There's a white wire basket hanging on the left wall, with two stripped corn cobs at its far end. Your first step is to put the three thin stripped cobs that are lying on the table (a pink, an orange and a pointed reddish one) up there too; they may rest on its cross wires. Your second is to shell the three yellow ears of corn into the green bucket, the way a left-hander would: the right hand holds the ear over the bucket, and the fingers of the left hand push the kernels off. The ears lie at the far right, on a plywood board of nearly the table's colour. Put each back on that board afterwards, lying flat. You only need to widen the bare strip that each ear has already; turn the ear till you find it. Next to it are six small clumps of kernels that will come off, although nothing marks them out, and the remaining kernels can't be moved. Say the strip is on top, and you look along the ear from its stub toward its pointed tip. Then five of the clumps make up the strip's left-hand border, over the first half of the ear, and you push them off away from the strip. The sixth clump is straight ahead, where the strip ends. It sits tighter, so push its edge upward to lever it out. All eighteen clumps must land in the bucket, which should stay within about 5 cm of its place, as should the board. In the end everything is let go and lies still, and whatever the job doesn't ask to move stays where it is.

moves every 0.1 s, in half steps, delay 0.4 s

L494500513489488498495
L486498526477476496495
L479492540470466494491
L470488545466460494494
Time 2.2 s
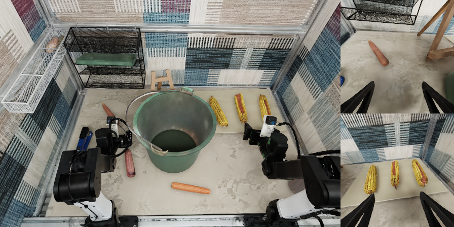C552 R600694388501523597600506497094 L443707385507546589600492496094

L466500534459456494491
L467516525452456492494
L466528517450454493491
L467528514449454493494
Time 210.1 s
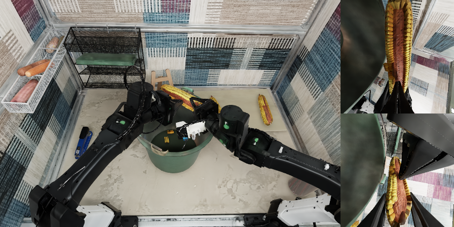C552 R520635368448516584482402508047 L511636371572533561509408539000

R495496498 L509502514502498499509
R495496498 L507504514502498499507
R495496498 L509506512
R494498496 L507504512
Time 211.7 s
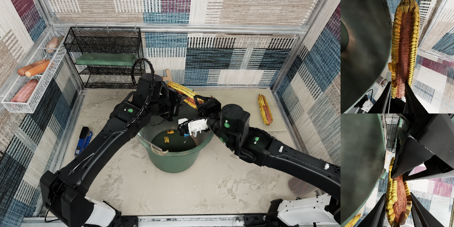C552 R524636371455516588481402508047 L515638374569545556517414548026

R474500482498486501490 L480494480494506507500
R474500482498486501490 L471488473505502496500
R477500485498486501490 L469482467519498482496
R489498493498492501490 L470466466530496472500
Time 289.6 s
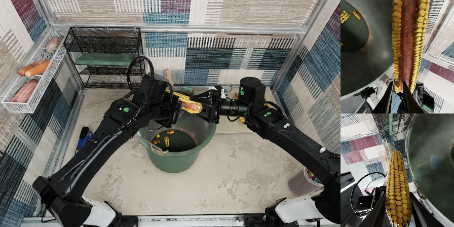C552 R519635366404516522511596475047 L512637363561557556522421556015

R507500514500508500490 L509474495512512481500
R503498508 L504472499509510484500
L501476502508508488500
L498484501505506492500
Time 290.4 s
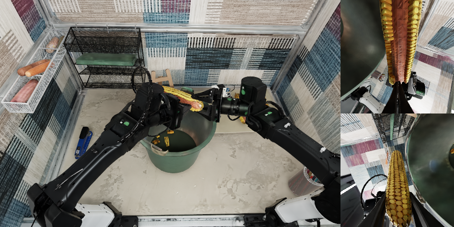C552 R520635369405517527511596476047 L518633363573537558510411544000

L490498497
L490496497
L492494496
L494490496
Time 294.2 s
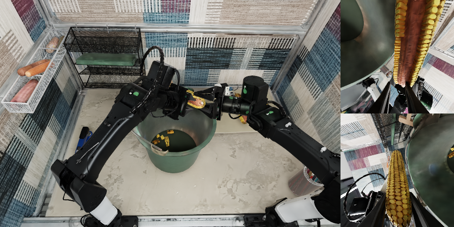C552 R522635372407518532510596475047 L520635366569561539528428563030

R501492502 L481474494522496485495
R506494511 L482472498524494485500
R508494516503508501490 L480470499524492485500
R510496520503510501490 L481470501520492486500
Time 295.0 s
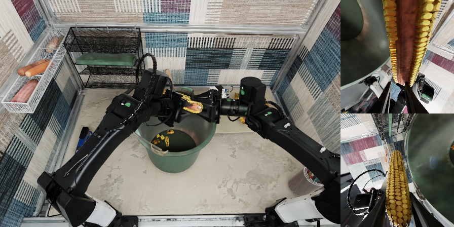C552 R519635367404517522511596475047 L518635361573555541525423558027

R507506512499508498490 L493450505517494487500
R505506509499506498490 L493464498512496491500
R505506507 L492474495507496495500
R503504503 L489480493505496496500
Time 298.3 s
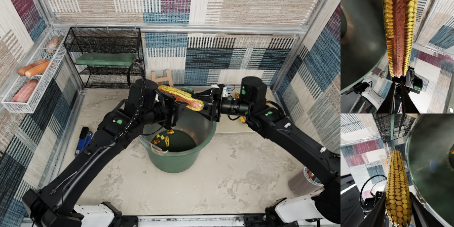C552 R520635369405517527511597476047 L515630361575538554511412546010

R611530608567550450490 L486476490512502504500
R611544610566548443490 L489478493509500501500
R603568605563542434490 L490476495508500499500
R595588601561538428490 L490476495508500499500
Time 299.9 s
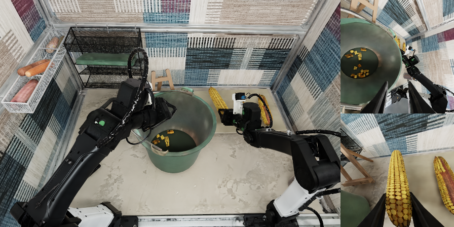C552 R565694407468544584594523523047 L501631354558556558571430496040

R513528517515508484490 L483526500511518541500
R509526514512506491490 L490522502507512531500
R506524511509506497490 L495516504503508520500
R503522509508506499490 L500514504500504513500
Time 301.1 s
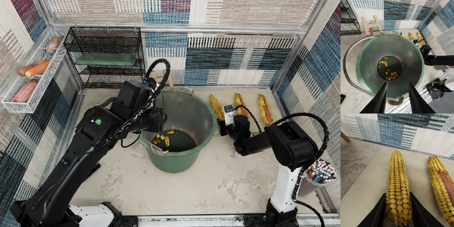C552 R569712410482542589596488525047 L493634352542568560590474466040

R503510503 L503506501
R503504503 L501504502
R501498504
R499496503
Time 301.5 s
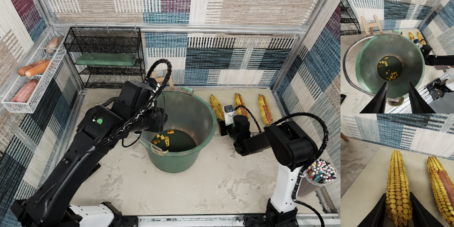C552 R569712410483541590596488524047 L494635352542568560590475466040

R498498501
hold
hold
R500506500
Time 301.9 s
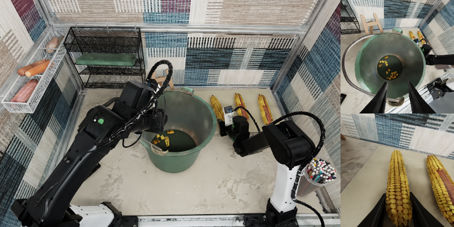C552 R570713410485541590597487522047 L494636352541569560591475466040

R500510500
R500510500498500501526
R500506500500500500526
R500500500501500502523
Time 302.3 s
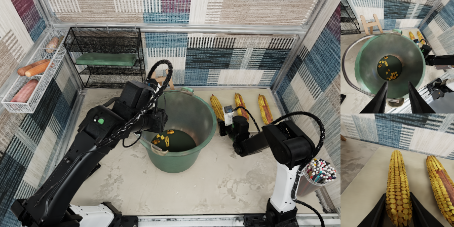C552 R569713411485540590597487522047 L494636352542568560591475466040

R502514495493500498500
R503526490489500498500
R502530489486500497500
R506528481486500497500
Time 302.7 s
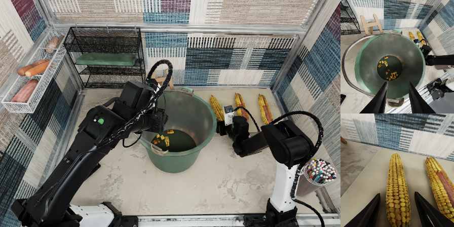C552 R569712412485537592597488521072 L494635352542568560591475466040

R507524472488500496500
R512514451490500497500
R515504431492500496500
R516482424
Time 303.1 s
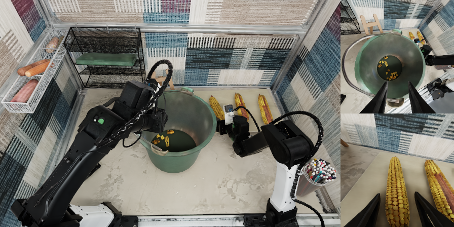C552 R569711412485536592597488521072 L494635352542568560591475466040

R516464428
R515450441
R512446451
R510452462
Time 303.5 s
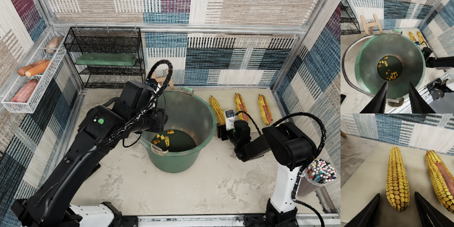C552 R571715404485542590597487522072 L494635352542568560591475466040

R508468463
R509494467490500497500
R508510469488500496500
R506518476488500496500
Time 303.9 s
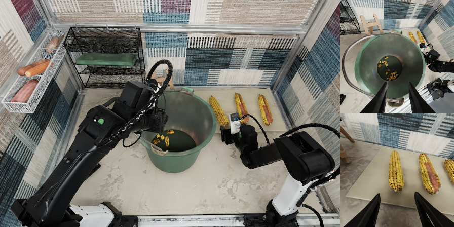C552 R573705396485537592597488521072 L494635352542568560591475466040

R506518481490500497500
R505514483491500499500
R503512486493500498500
R503510486493500498500
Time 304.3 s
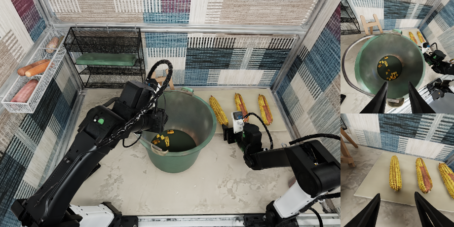C552 R573700394485536592597488521072 L494636352542568560591475466040

R503508486
R502506489
R502506493
R501504497
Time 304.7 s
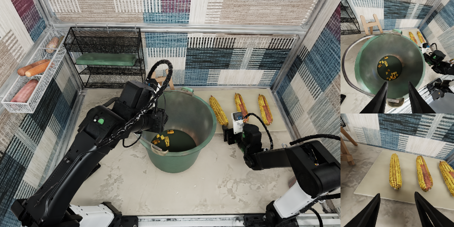C552 R573701393485538591597488521072 L494636352542568560591475466040

R501504497
hold
hold
hold
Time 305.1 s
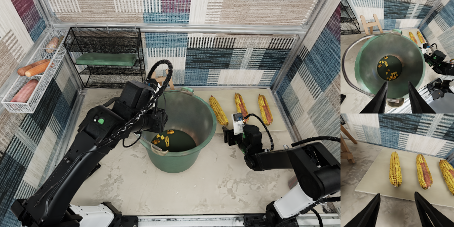C552 R574702391485540590597488521072 L494636352542568560591475466040

hold
hold
hold
hold
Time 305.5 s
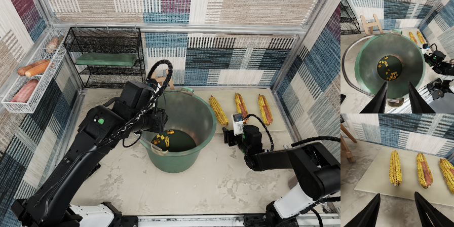C552 R574703391485541590597488522072 L494636352542568560591475466040

hold
hold
hold
hold
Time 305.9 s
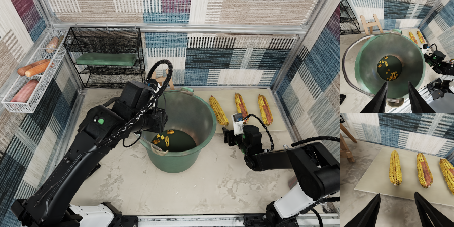C552 R574703391485541590597488522072 L494636352542568560591475466040

hold
hold
hold
hold
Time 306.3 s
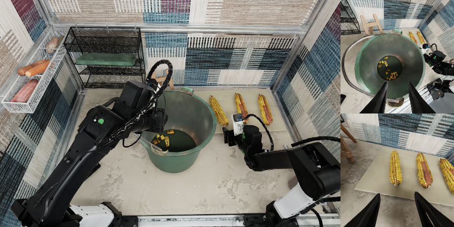C552 R574703391485541590597488521072 L494636352542568560591475466040

hold
hold
hold
hold
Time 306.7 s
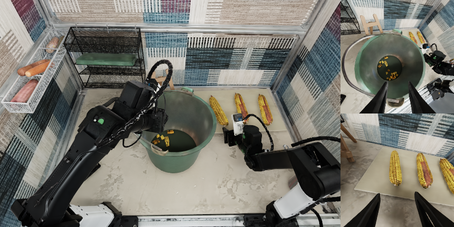C552 R574703391485541590597488521072 L494636352542568560591475466040

done
